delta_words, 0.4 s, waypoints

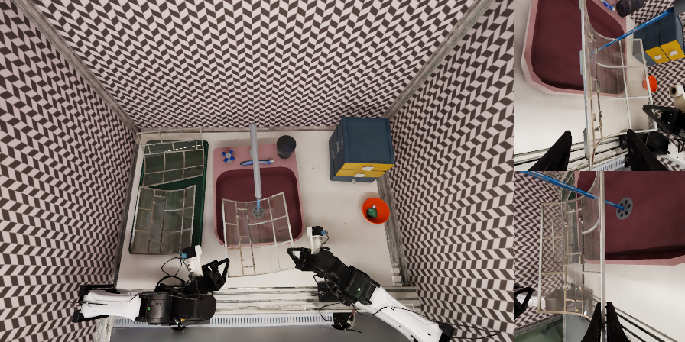R 113 961 57, -71 58 40, 63 78 -1, 2. L -120 901 17, 48 61 63, 73 -68 9, 51. Camera 1150, 0 94 35, 100 0 0

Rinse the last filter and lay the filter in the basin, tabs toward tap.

R left 3 up 9 away 6 tipaway 2 cw 1 tipleft 2 close 2 L down 1 tipaway 0 open 1
